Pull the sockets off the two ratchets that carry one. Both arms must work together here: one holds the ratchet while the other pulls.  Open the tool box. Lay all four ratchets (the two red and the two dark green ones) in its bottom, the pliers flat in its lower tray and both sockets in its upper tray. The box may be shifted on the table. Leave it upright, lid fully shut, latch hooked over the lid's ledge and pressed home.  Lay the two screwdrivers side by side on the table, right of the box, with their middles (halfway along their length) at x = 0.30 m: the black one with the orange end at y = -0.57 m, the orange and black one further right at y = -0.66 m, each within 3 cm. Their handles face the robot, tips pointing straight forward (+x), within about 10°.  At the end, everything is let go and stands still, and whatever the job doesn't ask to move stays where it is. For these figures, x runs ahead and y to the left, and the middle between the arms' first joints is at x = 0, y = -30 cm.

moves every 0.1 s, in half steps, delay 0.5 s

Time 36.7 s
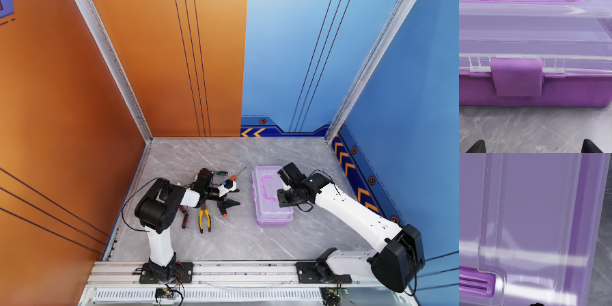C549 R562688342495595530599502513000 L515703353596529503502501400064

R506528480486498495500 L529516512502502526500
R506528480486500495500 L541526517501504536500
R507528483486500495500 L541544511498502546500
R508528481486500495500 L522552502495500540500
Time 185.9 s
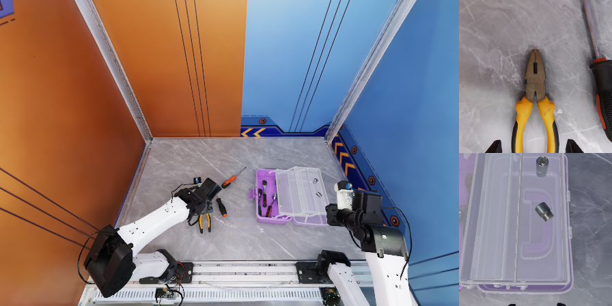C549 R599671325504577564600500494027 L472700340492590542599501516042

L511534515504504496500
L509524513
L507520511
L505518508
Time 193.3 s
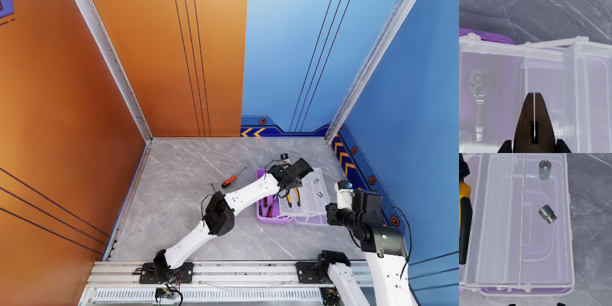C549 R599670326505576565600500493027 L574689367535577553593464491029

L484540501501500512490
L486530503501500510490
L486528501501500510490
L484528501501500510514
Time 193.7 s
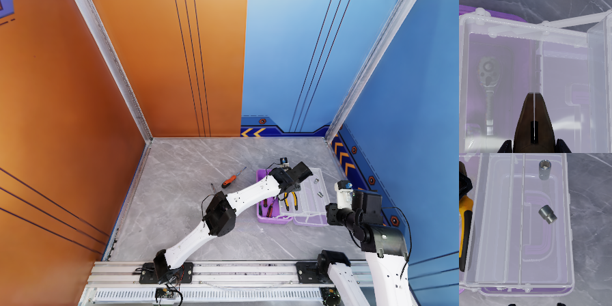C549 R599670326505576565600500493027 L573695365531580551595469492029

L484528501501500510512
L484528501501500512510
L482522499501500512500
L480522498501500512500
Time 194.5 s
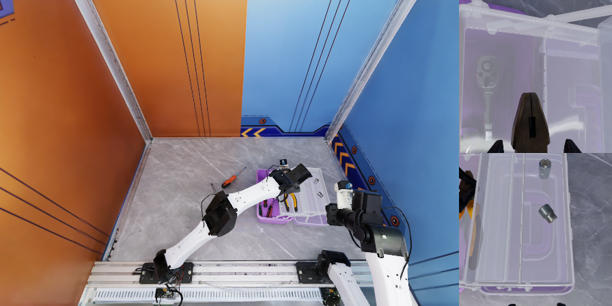C549 R599671326505576564600500493027 L574698366531580551595469492040

L459408505506496474500
L447414508510508477500
L434436517511516483500
L424472522518534497500
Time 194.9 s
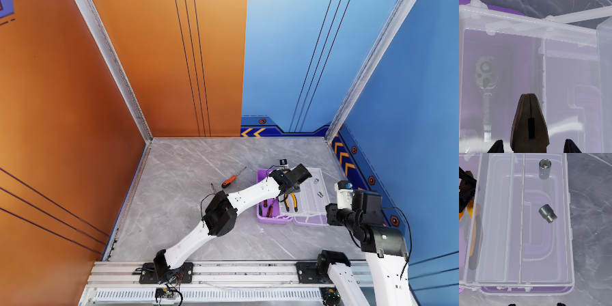C549 R599671326505576564600500493027 L573698365531580551594468492040

L426496520523548508500
L433508515529560514500
L437506511533568517500
L437502507535572517500
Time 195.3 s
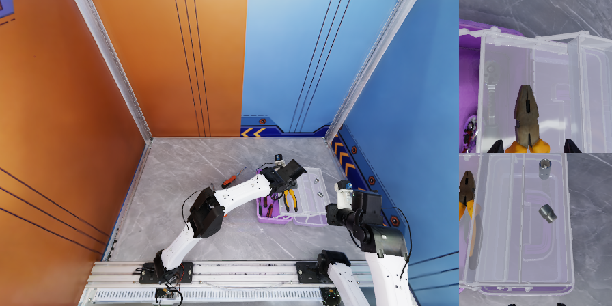C549 R599671326505576564600500493027 L567683364541573554590457490040

L435502507537572517500
L436506503537574511493
L438514499536574505493
L438522495534576501488
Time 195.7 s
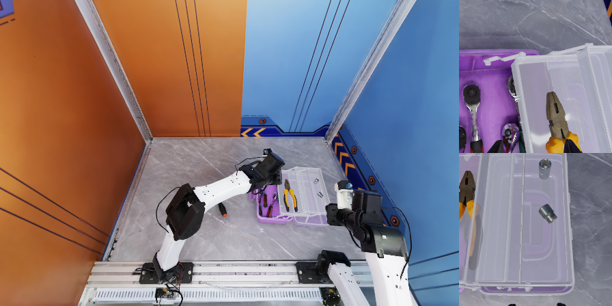C549 R599671326505576564600500493027 L554680367551569552586460469040

L440522493532578497492
L443522489533580493488
L441520483533580491492
R466514517510500501500 L442522477533582491488
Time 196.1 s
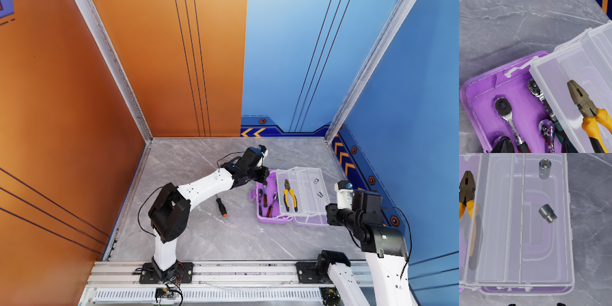C549 R599671326505576564600500493027 L543678371562564546574471440035

R431528535518500499500 L440524473531582490492
R412538549524504500500 L442534469527580492493
R431528561532524505500 L444544469519576493500
R461510565534538507500 L454546468513566493494
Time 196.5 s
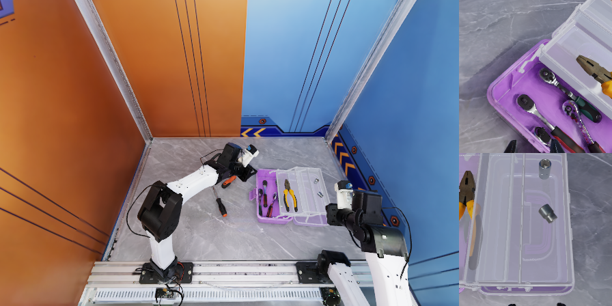C549 R599671326505576564600500493027 L531680374575557533551481416020

R471500562534536507500 L461544463504556494500
R488486547527530508500 L475538458496540496500
R499482532521522508500 L487534459490528495500
R506480521515518507500 L493532461486518497500
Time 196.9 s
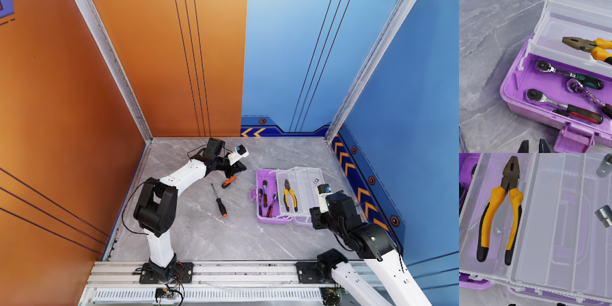C549 R584678327496575566600497509027 L521678377585549517521498402006

R507488515512512503500 L495532467482512497500
R507492513508510503500 L494530473482508497500
R505494510506508500500 L494530475480508496500
R503494508506506500500 L494530477480506496500
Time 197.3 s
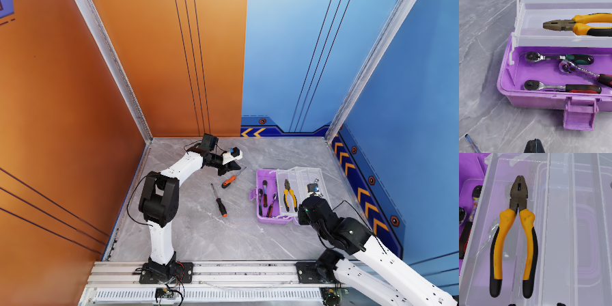C549 R579681333502568573600498499027 L516680377588548503499508400000

R503494508506506500500 L494532477480506498500
R503496508506506500500 L494532477480506498500
R503496508506506500500 L494532479480506498500
R503496508504506500500 L494530479482506499500
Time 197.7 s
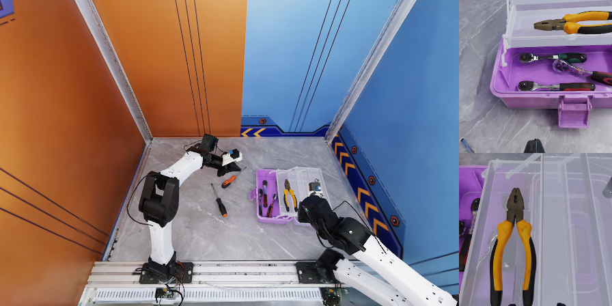C549 R579680335504566575600499496027 L516680375588547500495510401000

R503496508504506500500 L496530480482506499500
R504496506504506500500 L494532479480506498500
R504496506504506500500 L494532479480506498500
R504496506504506500500 L494532479480506498500
R503496508504504500500 L494532479480504498500
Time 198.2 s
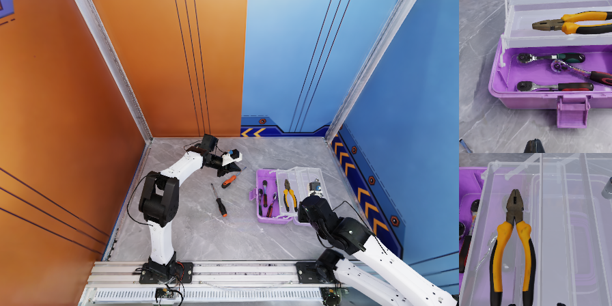C549 R579680335504565575600500495027 L516680375588547500494510401000

R504496506504504500500 L494532479480504496500
R504496506504504500500 L494532479480504496500
R502496506 L496532480480504496500
R502496506 L496532480480504498500
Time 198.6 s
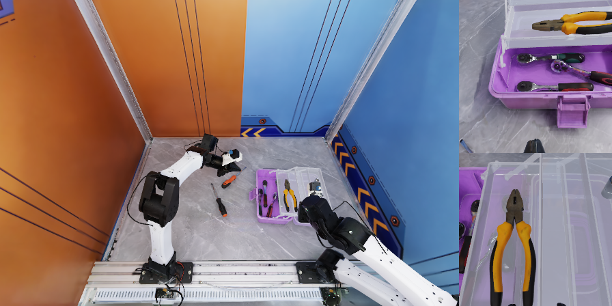C549 R579680335504565575600500495027 L516680375588547500494510401000

R502496506 L494532479480504498500
R502496506 L494532479480504498500
R502496506 L494532479480504498500
R502496506 L494532479480504498500
R502498504 L494532479480504498500
R504498504 L493532481482504499500
R504498504 L493530481484504499500
R504498504 L493528481484504499500
R504498504 L493528483484504499500
R505510518 L493530483484504499500
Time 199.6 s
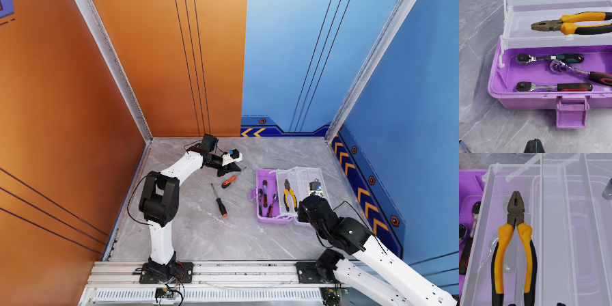C549 R579679335504565576600501495027 L516680375588547499494509401000

R505520533 L493530483484504499500
R503532540 L493528483484504499500
R495534542 L493526483486502499500
R487532533504494500500 L493526483486502499500
R486528527506494502500 L493526483486502499500
R486528521506494502500 L493526485486502499500
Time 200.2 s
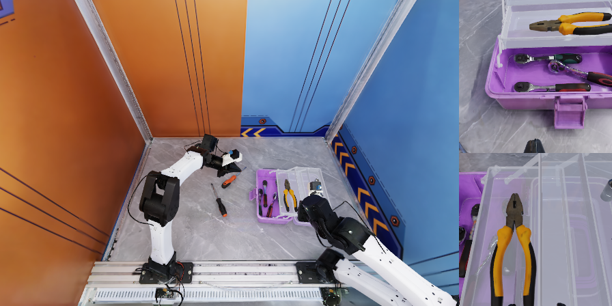C549 R579679336504564576600501494027 L516680375588547498493508401000

R488528519504496504500 L493526485486502499500
R491518515504496504500 L493526485486502499500
R491508511504496504500 L493526485486502499500
R494506504 L495526486486502501500
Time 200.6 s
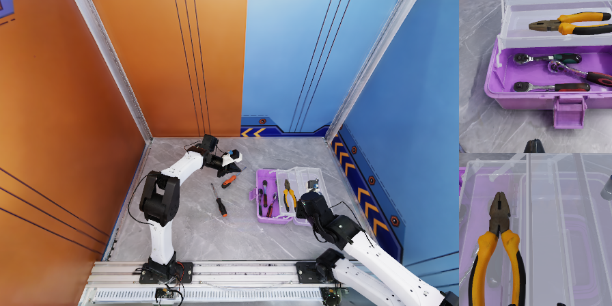C549 R581687341508565575600498491027 L516680374588547498493508401000

R494508502 L495526486488502501500
R496508500 L495526486488502501500
R496508500 L495526488488502501500
R496508500498498500494 L495526488488502501500
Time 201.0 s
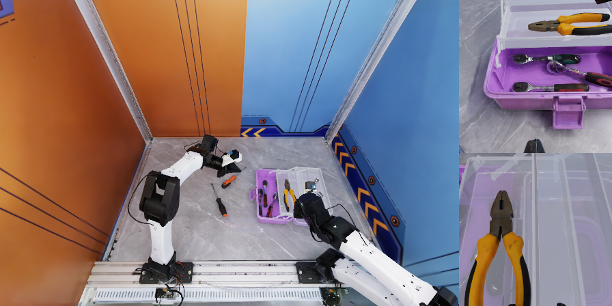C549 R581690343507564577600500491027 L516680374589546497493507400000

R496508500496498500494 L495526486488502501500
R496508500496498500488 L495526486488502501500
R496508500498498500488 L495526486488502501500
R496506500498498500490 L495526486488502501500
R496506500498498500493 L495526486488502501500
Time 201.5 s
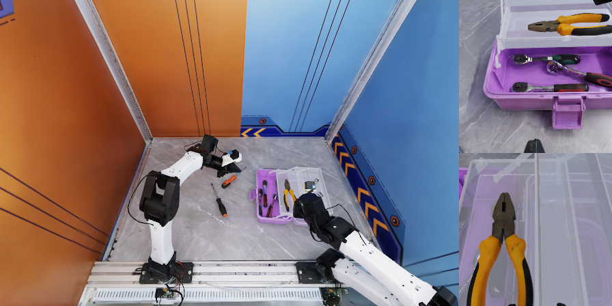C549 R580690344506563577600500492025 L516680374589546497493507400000

R498506500498498500495 L495522488488502501500
R496508498 L495516492492502499500
R496508498 L496506496
R496508498
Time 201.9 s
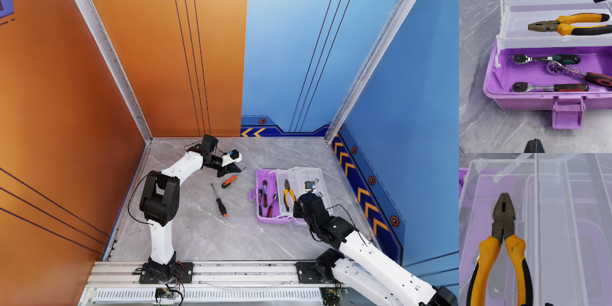C549 R580690344506563577600500492010 L516681374589546497493507400000

R496510498496498502504
R496510498
R490492499
R486472499
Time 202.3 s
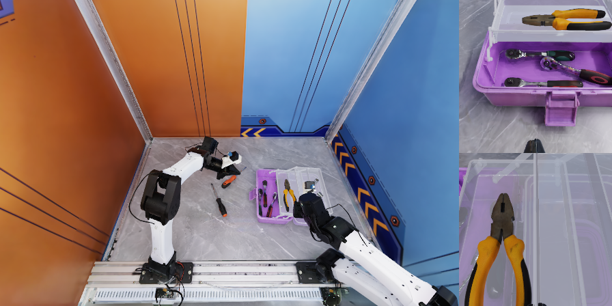C549 R580690344507563577600499492003 L516684373588547494493502400000

R476458500
R472448502
R460448503
R452448504502500506500
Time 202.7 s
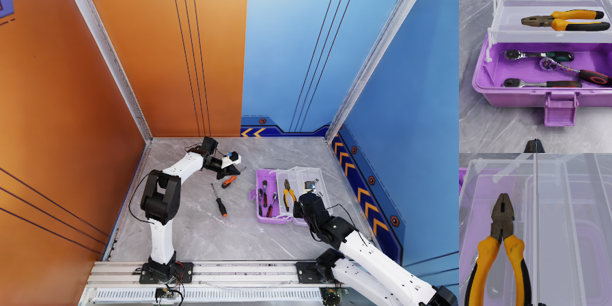C549 R580690344507563577600499492003 L515684373589546494492502400000

R445454506504500506500
R441462505504500506500
R437470507504500506500
R433476507504500506500
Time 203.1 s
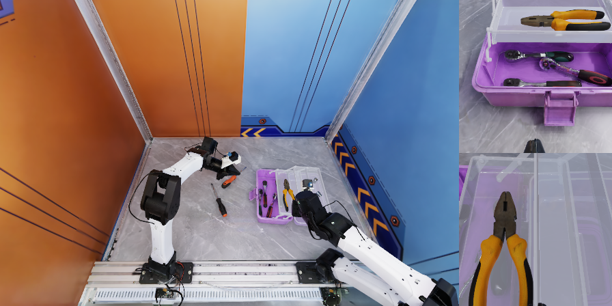C549 R578688344508565575600496492002 L515684372589546494492502400000

R431484506504500506500
R431490506501500508500
R429494508501500508500
R429498508499500508500
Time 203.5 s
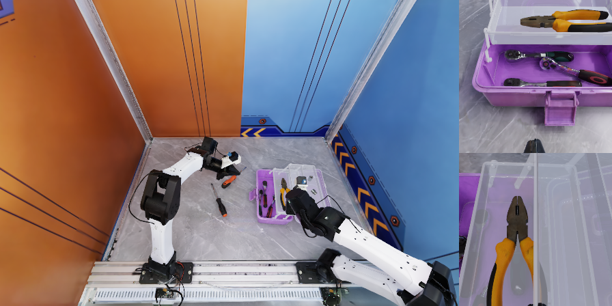C549 R571684344508565575600496492002 L515684372589546494492502400000

R431502508499500508500
R433502507499500508500
R451500506499500508500
R455500506499500508500
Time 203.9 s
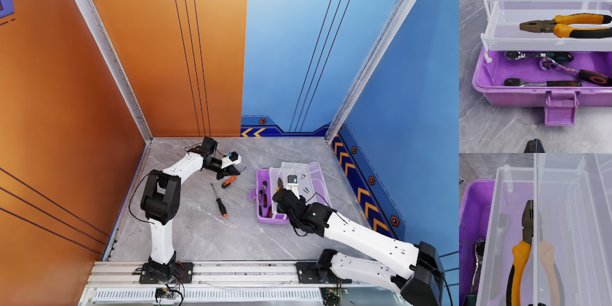C549 R562682345509564576600496492002 L515684372589546494492502400000

R459498505501500508500
R461496505501500508500
R461496505501500508500
R463496505501500508500
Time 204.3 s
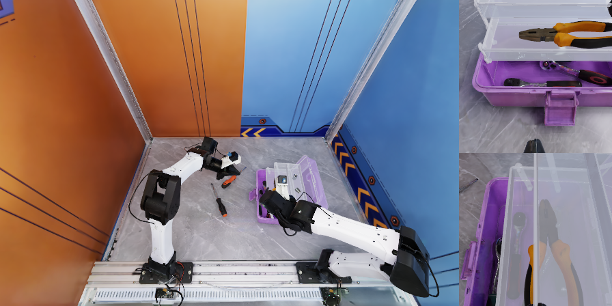C549 R554684345509564576600496492002 L515684372589546494492502400000

R465494505501500508500
R465494505501500508500
R465494505501500508500
R470492504501500508500
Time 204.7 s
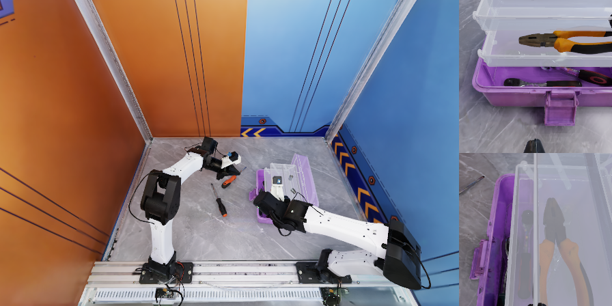C549 R550686346509564576600495492002 L515684372589546494492502400000

R472490504501500508500
R474488504501500508500
R476486504501500508500
R476486504501500508500
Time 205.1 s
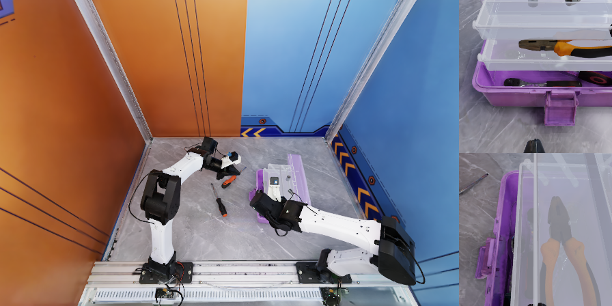C549 R547688346509564576600495492002 L515684372589546494492502400000

R478484504501500508500
R480484504501500508500
R480482504501500508500
R480482504501500508500
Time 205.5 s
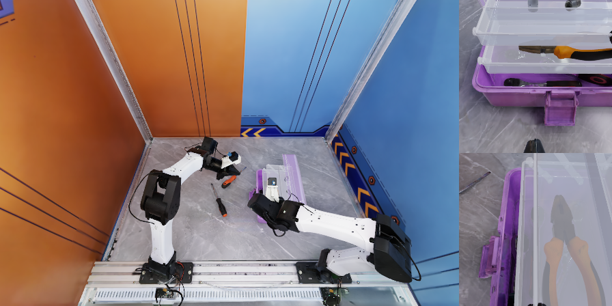C549 R546689346509565576600495492002 L515684372589546494492502400000

R480482504501500508500
R480482504501500508500
R480482504501500508500
R482482503501498508500
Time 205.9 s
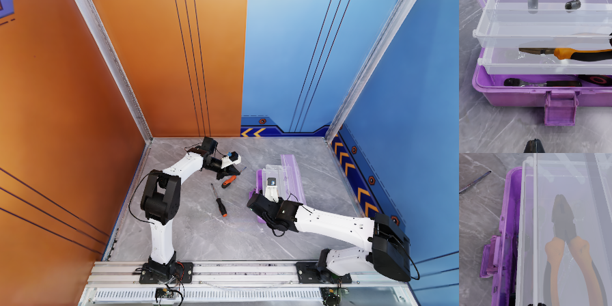C549 R545689346509565576600495492002 L515684372589546494492502400000

R484482503501498508500
R486484503503498508500
R486484503503496508500
R486484503503496508500
R486484503503496508500
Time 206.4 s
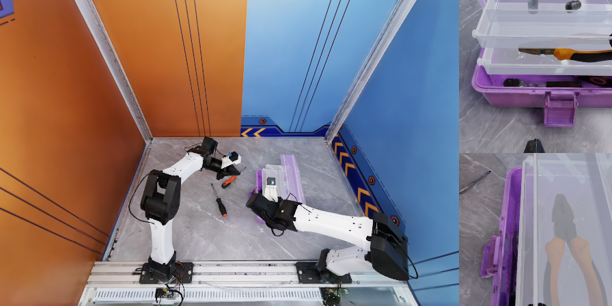C549 R545689346510565575600495491002 L515684372589546494492502400000

R486484503503496508500 L550488498499500492500
R486484503503496508500 L601476494499502486500
R486484503503496508500 L643466494498502478500
R486484503503498508500 L667458493498502474500
R486484503503498508500 L658454505500498474500
R486486503503498508500 L647444516504494474500
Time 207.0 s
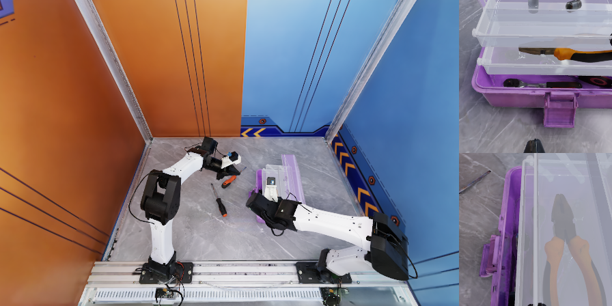C549 R545689346510565575600495491002 L515684373589546494492502400000

R486486503504498506500 L626436524508492481500
R486486503504498506500 L610432525511490485500
R486486503504498506500 L588434523513488493500
R486486503504498506500 L575438520512488499500
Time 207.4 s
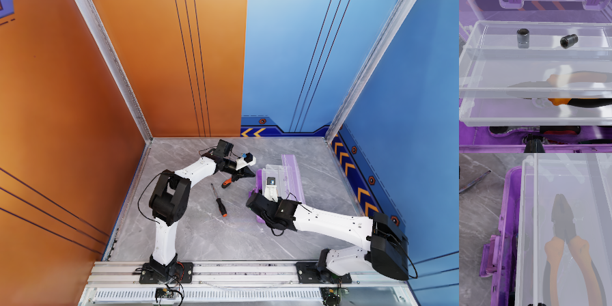C549 R545689346510565575600495491002 L535683368591539489488498401000

R486484503504498506522 L549454520510488501500
R488486503504498506522 L529470516506490502500
R498492502504500504514 L513488515504490504500
R518512499498502494500 L511490515504492502500
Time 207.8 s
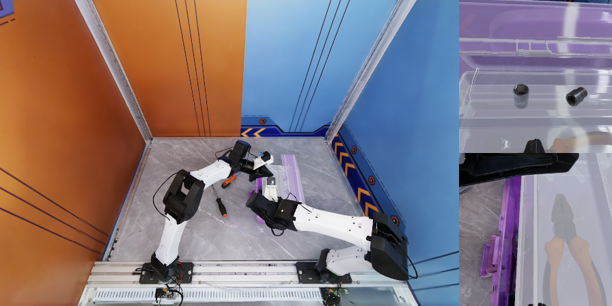C549 R545689346510565575600495491002 L552680368594532486487497401000

R528524496495504488500 L511482517506492498500
R533530495493504483500 L513476517508492497500
R533510487493504481500 L513474515510492497500
R534492481493504481500 L513474515510494497500
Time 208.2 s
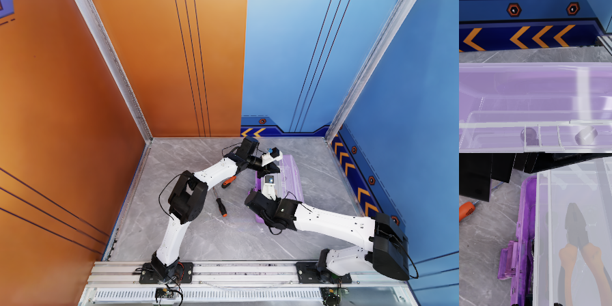C549 R540685347503564577600503494023 L561674368594532488488499401000

R534482451493504481500 L513474515510494497500
R540486425494506479500 L513474515510494497500
R546498399492510475500 L513474515510494497500
R557502392494514471500 L513474515510494497500
